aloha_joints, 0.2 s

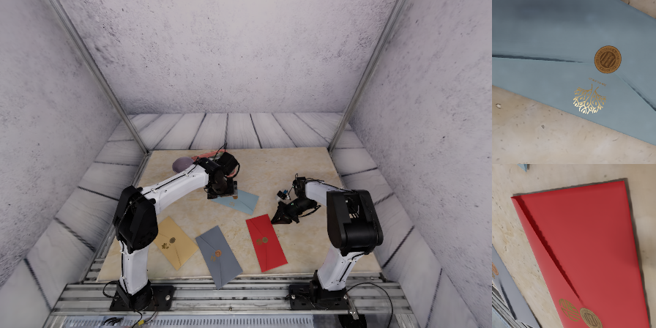R joints 4 106 59 -55 -44 -2, 260 -175 61, -17 67 -72, -6 -74 -67, 0. L joints -38 118 100 -59 -2 -40, 363 37 112, 20 -9 -97, 5 -99 11, 73. Camera -61 -59 802, 66 0 -75, 0 -100 -1
[-0.657, 2.067, 1.751, -1.027, -0.039, -0.706, 0.83, 0.068, 1.842, 1.027, -0.952, -0.760, -0.030, 0.00]

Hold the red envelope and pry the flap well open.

[-0.798, 2.016, 1.783, -1.126, -0.057, -0.961, 0.84, 0.073, 1.854, 1.025, -0.989, -0.796, -0.046, 0.00]
